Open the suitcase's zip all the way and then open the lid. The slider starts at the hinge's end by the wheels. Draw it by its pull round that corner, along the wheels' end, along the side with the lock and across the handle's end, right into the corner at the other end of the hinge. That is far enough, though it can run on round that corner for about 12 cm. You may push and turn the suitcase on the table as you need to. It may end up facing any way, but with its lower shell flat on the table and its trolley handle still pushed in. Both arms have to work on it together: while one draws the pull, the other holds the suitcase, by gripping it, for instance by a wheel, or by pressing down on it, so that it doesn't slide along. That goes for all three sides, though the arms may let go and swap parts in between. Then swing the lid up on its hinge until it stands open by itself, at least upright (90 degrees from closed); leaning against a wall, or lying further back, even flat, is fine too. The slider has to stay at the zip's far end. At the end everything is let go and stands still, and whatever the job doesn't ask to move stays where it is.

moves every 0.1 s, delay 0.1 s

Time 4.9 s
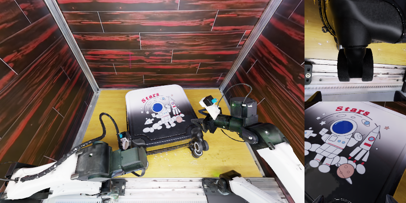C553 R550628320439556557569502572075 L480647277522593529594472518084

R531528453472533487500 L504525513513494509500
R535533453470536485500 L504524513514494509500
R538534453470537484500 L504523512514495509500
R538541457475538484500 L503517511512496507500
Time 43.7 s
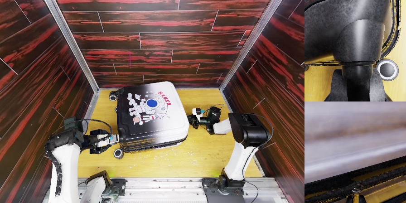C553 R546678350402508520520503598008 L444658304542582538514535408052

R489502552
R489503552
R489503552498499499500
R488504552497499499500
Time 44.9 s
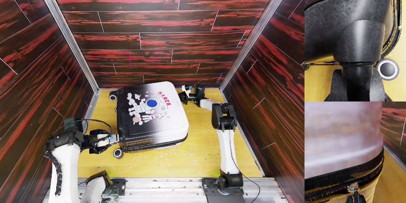C553 R537678398401508514514504599008 L444658304541583538514536408052

R479503534501505499500
R476503527502510499500
R482503517501510499500
R487503513502508499500
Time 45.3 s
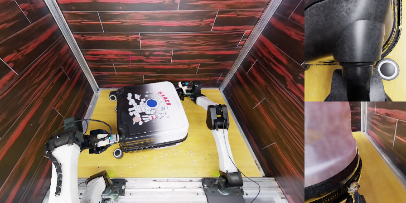C553 R533677406402508516516503599008 L444658305541583538514536408052

R491504509502505499500
R493504507502504499500
R493504506502503499500
R493504506502503499500
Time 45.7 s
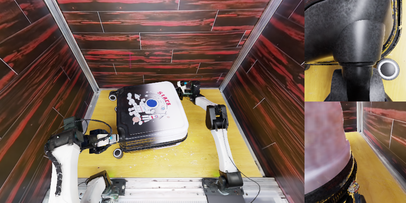C553 R531677408402508519519504598008 L444658305541583539514536408052

R494504506502503499500
R496504504502502499500
R498504503
R500504502
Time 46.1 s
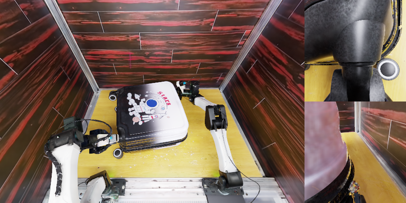C553 R530677409403508521521502598008 L444658305541583539514536408052

R500504501
R501504500
R502504500
R502504500
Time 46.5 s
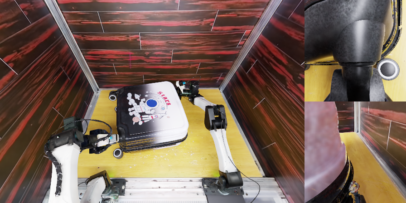C553 R529677409403508521521502598008 L444658305541583539514536408052

R502503500
R502503500
R502503500
R502503500
R502503500
R502503501498500500514 L499497498499499499532
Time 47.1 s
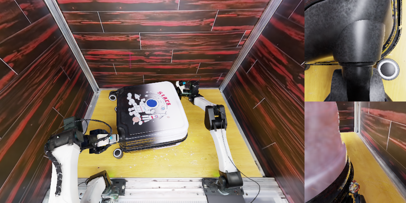C553 R529677409403508521521501598008 L444658305541583539514536408052

R503503503498500500508 L498494497500499499532
R506502501 L494482490499497500527
R507501497 L496475480496497501500
R513500496 L500477477489485495500
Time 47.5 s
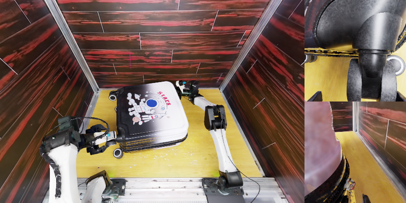C553 R530678410403509522522501597017 L440653306537582545522539411082

R518499495 L504485476482474488500
R526498494 L507499478474458479500
R532495493500500500500 L507507482470447473500
R531485490502498501500 L507509486469438470500
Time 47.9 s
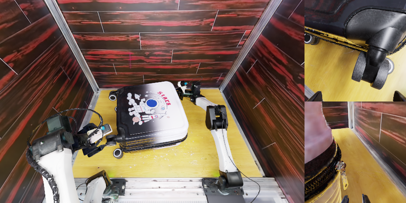C553 R537682412405511528528504596016 L439644303531582548554527420082

R521473485504495502500 L507510489470434468500
R519458485507495502500 L505509491471431468500
R520447486509496502500 L503508493473429469500
R524443488509498501500 L503508494474428469500
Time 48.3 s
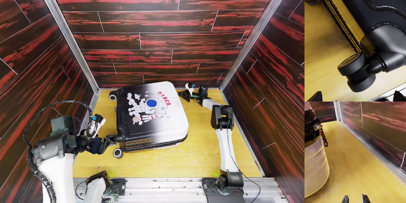C553 R551687414408515536538509592016 L441644301527584546595486471082

R529445490509501500500 L501508496476427470500
R531450490507503500500 L500508497478426470500
R528454489506503500500 L499509498479425471500
R522455488506503500500 L499512500481427472500
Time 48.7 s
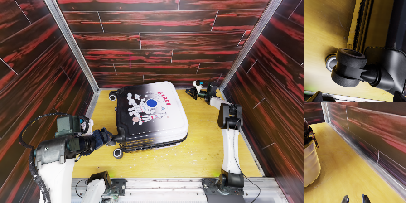C553 R566680415414516548549506587016 L442644300522586546578456545082

R518455487506502499500 L499516501482428473500
R514456486506501499500 L498524505485435477500
R511456486506501500500 L498532507486441481500
R505459485506499500500 L497536509488458488500
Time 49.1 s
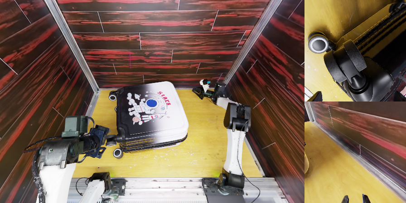C553 R579677415422520559561505579016 L443646301517587547516451585082

R499461486506497501500 L496534510492472494500
R492462487507494501500 L495529508494485500500
R487463487507492501500 L496525505495495503500
R483464487507491502500 L497520502496501505500
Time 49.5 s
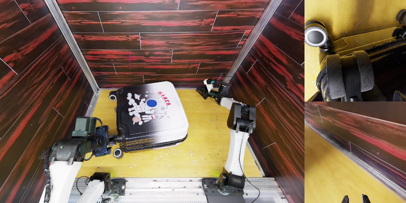C553 R585676415427522564567505574016 L444653304513587547480456587082

R481464486507490502500 L497518499495504506500
R480464486507490502500 L497517496495505507500
R480464487508490502500 L497517495494506507500
R480463487508489502500 L497517494494507507500
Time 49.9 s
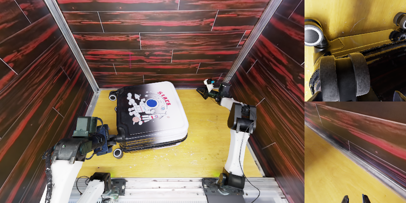C553 R586676415428523565568505574016 L443653305512586549476455586082

R482465488508490502500 L498518493494507507500
R486472490507491502500 L498515494494507507500
R487485492504492502500 L498509496496506506500
R490497494501494502500 L498504497498504504500
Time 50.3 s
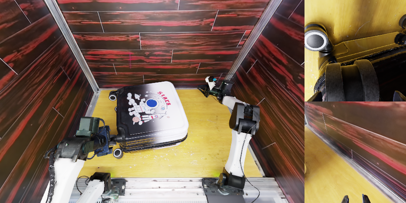C553 R584667413425518564565500576016 L443656305510589545480458588082

R492504496499496502500 L499502497499503502500
R496505498 L500501497
R499505500 L500501497
R501505501
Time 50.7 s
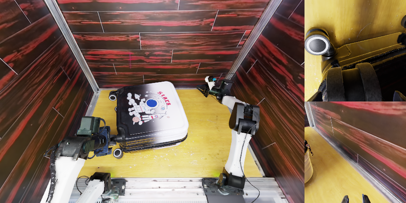C553 R582665411422516560561500579016 L443657304509590543484458590082

R502506501
R501505501
R501505501
R501505501
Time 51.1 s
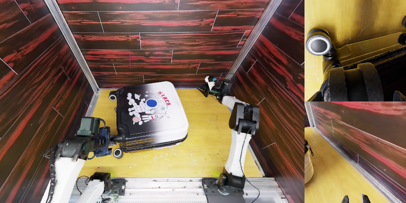C553 R582665411422516560561500580016 L443657304509590543485458590082

R501505501
R501505501
R501505501
R501505501
R501505501 L500499499500500499460
R501505501 L499499498500500500460
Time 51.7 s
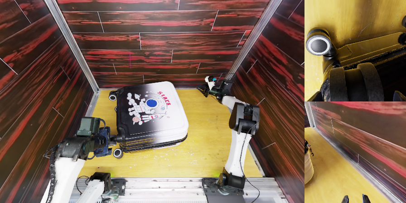C553 R582665411422516560561500579016 L443657304509590543485458590073

R501504501 L498500498500500500460
R501503501 L498499498500500500460
R501502501 L498494500501500500460
L499489501503500501460
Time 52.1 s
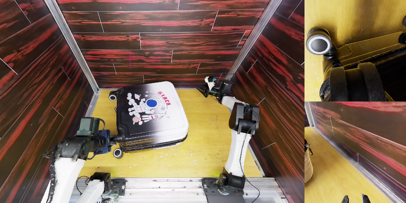C553 R582666412422517560561501579016 L443657304510590543485458590054

L498475505507500501490
L498462509511500502490
L496441518517500503490
L495424525523500504490
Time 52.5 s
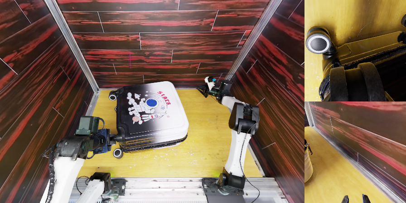C553 R582667412422517560561501579016 L443655304510589544485458589054

L493417533527499505490
L492416539529499506490
L491417545530499506490
L490415551532499506490
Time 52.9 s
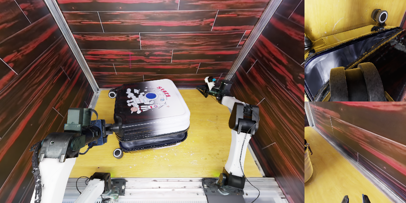C553 R582667412422517560561501579016 L441636310508581558486443581054

L489411558535500506490
L489408565538500507490
L488407573541500507490
L488407578542500506490
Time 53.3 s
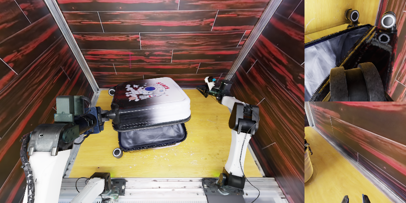C553 R582667412422517560561501579016 L439621320504571570489431571054

L488409582543500505490
L489410584543500504490
L490414585542500503490
L490419584540500502490
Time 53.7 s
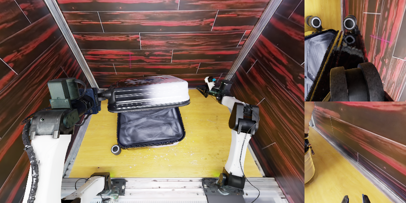C553 R582667412422517560561501579016 L435604339500551586496414551054

L490427584538501501490
L490436581536501501490
L489447579533501502490
L488458578530500502490
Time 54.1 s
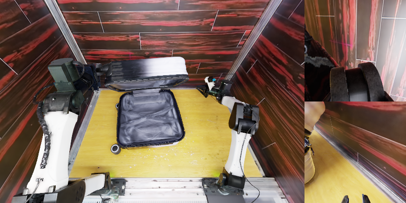C553 R582667412422517560561501579016 L432587364500522598499402522054

L487468576527500502490
L486475575526500502490
L485482574525499502490
L484487573525499503490
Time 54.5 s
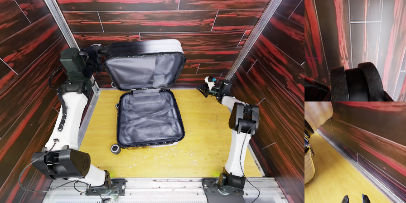C553 R582666412422517560561501579016 L429579388501495600502400495054

L484494572524499503490
L483499571524499503490
L483504562521499503490
L483508555518498503490
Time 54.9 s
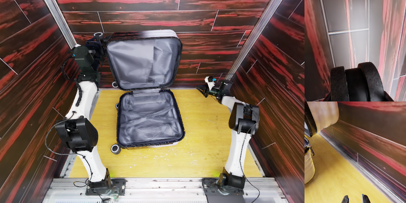C553 R582666412422517560561501579016 L426577411502471596505405471054

L484510542514498502490
L484511534511498502490
L485510523508498501490
L485510517505498501490
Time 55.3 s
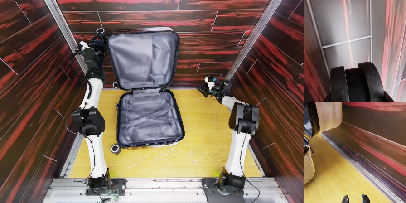C553 R582666412422517560561501579016 L425578425504456590506410456054

L486509511502497501490
L487508508
L487508505
L487507504
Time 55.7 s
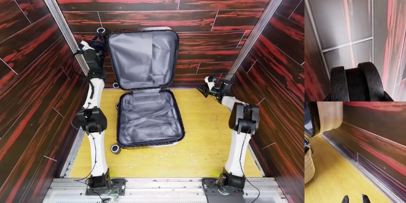C553 R582666412422517560561501579016 L425579427504453588506412453054

L488508504
L488508504
L488507504
L489507504
L489507504
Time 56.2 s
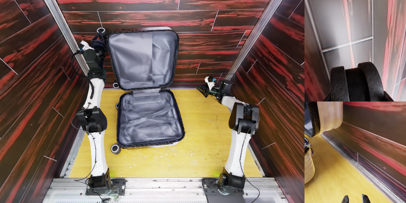C553 R582666412422517560561501579016 L425579427505453588506412452054

L489507504499497500490
L490507504499497500490
L490507503498497500490
L491506503498497500490
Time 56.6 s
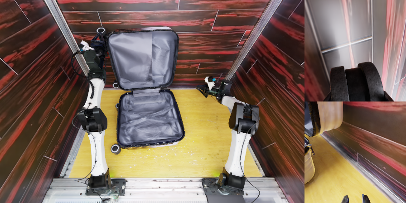C553 R582666412422517560561501579016 L424579428505451587507413451054

L492507503498497500490
L494506503498497500490
L496506503
L498505503
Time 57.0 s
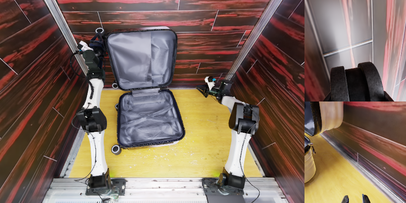C553 R582666412422517560561501579016 L423579428504452587507413451054

L498505503
L498505503
L498505503
L499505503
L500505502
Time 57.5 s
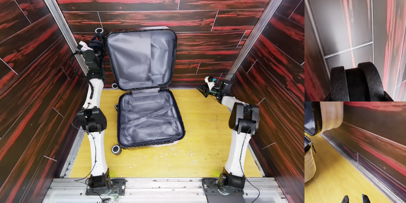C553 R582666412422517560561501579016 L422579428503452588508413452054

L501504502
L501504502
L502504502
L502504502
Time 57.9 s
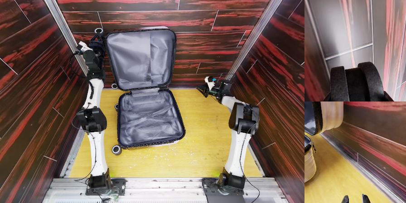C553 R582666412422517560561501579016 L421579428502451587508413451054

L502504502
L502504502
L502504502
L502504502
L502504502498501500530
L502504502498501500530
L503503502498502499526
L515489496503506499500
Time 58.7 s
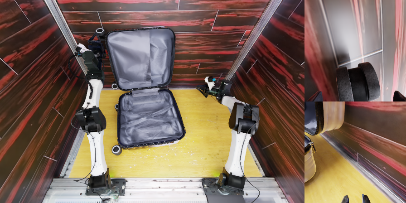C553 R582666412422517560561501579016 L416585430496457590512410458082

L527476490507509500500
L528470487509509500500
L524471487509508500500
L516474485508506500500
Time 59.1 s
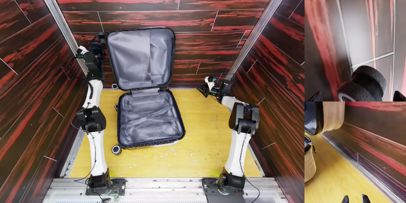C553 R582666412422517560561501579016 L419587431499459591510409459082

L506479484507503500500
L500485482505501500500
L498490480503500500500
L497490478503500500500
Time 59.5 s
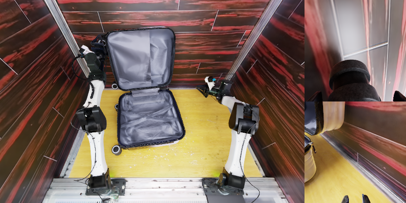C553 R582666412422517560561501579016 L421587430501456590508410456082

L497488476504500500500
L497491470505500500500
L497496465505499500500
L496500460505499501500
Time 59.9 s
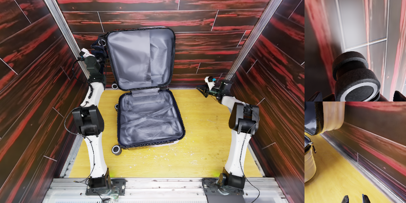C553 R582666412422517560561501579016 L422590425502457590507410457082

L495498458506499501500
L493496459506499501500
L492495461506498501500
L491494468506498501500
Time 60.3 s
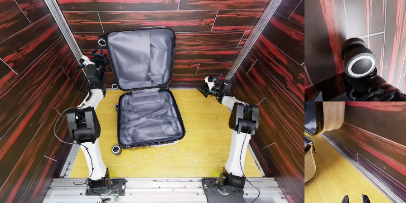C553 R582666412422517560561501579016 L423595415503458591507410457082

L492494473505498501500
L493492481504498501500
L493493486503498500500
L493491490
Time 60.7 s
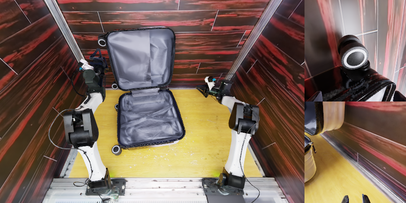C553 R582666412422517560561501579016 L422595410503455589507411455082

L493493491
L492494492
L492495492
L493495493
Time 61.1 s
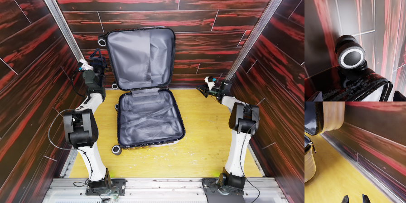C553 R582666412422517560561501579016 L422595409503454589507412454082

L495496495
L497498498
L499501501
L499503502
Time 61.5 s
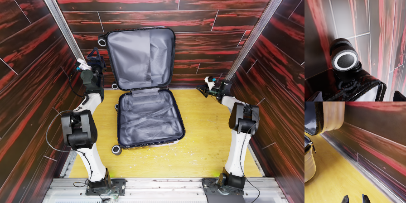C553 R582666412422517560561501579016 L421593407502452588508412452082

L499503502
L499503502
L499503502
L500503502
L500503502
L500503502
L500503502
L500503502
L500503501
L500503501
L500503501
L500502501
L500502501
L500502501
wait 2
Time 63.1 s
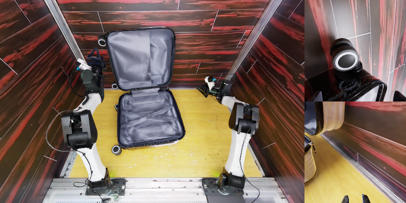C553 R582666412422517560561501579016 L421593407502453588508412453082

hold
hold
hold
hold
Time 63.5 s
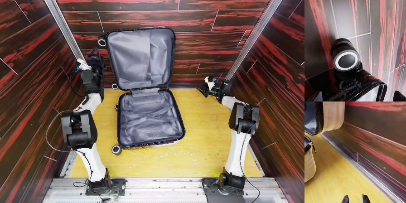C553 R582666412422517560561501579016 L421593407502453588508412453082

done
